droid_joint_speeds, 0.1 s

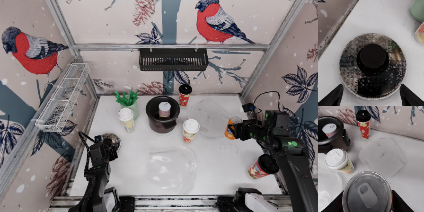R joints -5 56 66 -52 -19 -14, 281 -272 298, 73 27 -63, 32 -95 -4, 63. L joints 19 56 13 1 0 -1, 258 388 67, 70 23 -68, 32 -95 0, 81. Camera -105 87 908, 63 0 -77, 0 -100 0

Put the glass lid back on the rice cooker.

[0.71, 0.26, 0.07, 0.05, -0.38, -0.31, 0.76, 0.01, -0.02, 0.00, -0.01, 0.01, 0.02, 0.12]
